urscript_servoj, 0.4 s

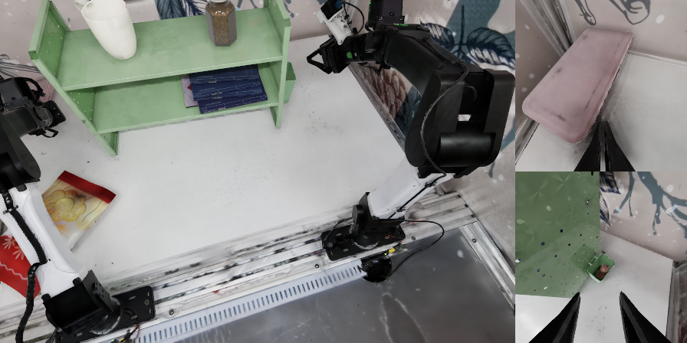R joints -16 88 70 -25 -38 -30, 427 -324 224, 71 43 -55, 51 -86 -1, 50. L joints 13 144 107 -6 -4 -4, 624 459 17, 69 23 -68, 31 -95 -1, 7. Camera -126 7 714, 47 -15 -87, -29 -96 0
servoj([-0.2726, 1.5374, 1.2180, -0.4385, -0.6691, -0.5298]) # right
rq_move(116) # right
servoj([0.2237, 2.5078, 1.8697, -0.0971, -0.0656, -0.0646]) # left
rq_move(237) # left

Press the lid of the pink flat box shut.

servoj([0.2794, 2.4995, 1.8594, -0.0852, -0.0075, -0.0244]) # left
rq_move(239) # left
